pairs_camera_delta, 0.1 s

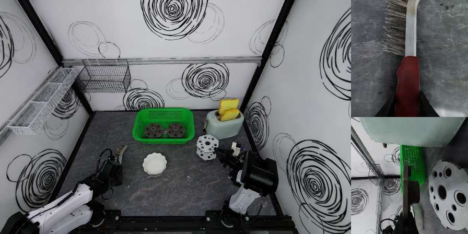R 226 183 882, -66 -47 59, 10 72 69, 6. L -322 326 874, -6 16 99, 99 -12 8, 31. Camera 882, -1 -67 -74

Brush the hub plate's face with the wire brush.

R: position x=+2 y=+10 z=+7 rotation rx=-2.3 ry=-1.4 rz=+0.1 grip=-6 | L: position x=-6 y=+0 z=+6 rotation rx=+1.1 ry=-2.0 rz=-0.7 grip=-31
